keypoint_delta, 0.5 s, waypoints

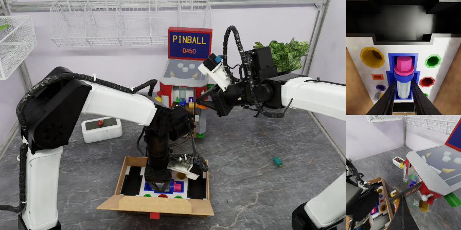R 75 443 682, -79 44 43, 49 2 87, 0. L -36 639 556, 2 100 -1, -8 -1 -100, 30. Camera 678, 0 58 81, 100 0 0

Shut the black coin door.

R457496481540495563551494555 L486424501517503522516496513
